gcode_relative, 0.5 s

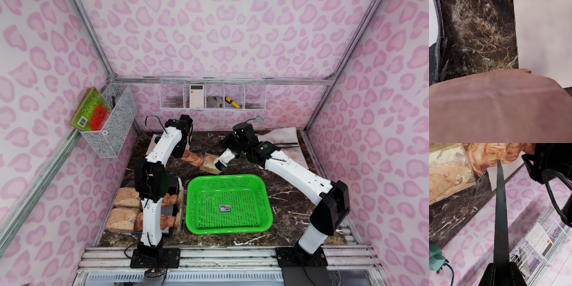R 401 17 270, 64 53 -56, 12 65 75, 15. L 454 248 142, 21 27 -94, 97 -16 17, 53. Camera -119 52 889, 65 0 -76, -1 -100 -1

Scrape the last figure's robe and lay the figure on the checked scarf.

T1 G91 G1 X4.0 Y13.2 Z-3.8 A0.0 B0.5 C0.7 S0.0
T2 G91 G1 X-0.2 Y0.2 Z0.4 A0.0 B0.2 C-0.3 S13.4
